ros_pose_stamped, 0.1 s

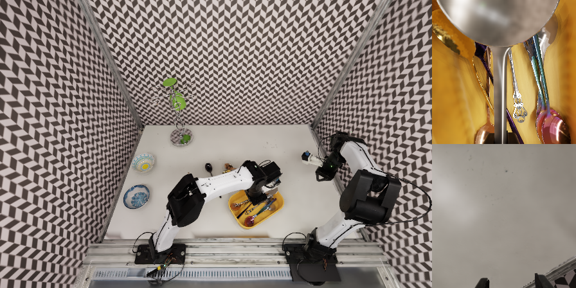R 294 -409 116, 0 -1 -100, 77 -64 1, 34. L 201 -91 100, 7 -16 -98, -93 -38 0, 6. Camera -120 73 871, 63 0 -78, 0 -100 -1
right_pose: {position: {x: 0.2937, y: -0.4090, z: 0.1164}, orientation: {x: 0.906, y: 0.423, z: 0.000, w: 0.003}}
right_gripper: {position: 0.0342}
left_pose: {position: {x: 0.2006, y: -0.0912, z: 0.1003}, orientation: {x: 0.827, y: -0.556, z: 0.075, w: 0.048}}
left_gripper: {position: 0.0063}

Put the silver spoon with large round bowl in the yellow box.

right_pose: {position: {x: 0.2934, y: -0.4087, z: 0.1165}, orientation: {x: 0.906, y: 0.424, z: 0.000, w: 0.003}}
right_gripper: {position: 0.0349}
left_pose: {position: {x: 0.2036, y: -0.0966, z: 0.0717}, orientation: {x: 0.825, y: -0.555, z: 0.088, w: 0.053}}
left_gripper: {position: 0.0000}
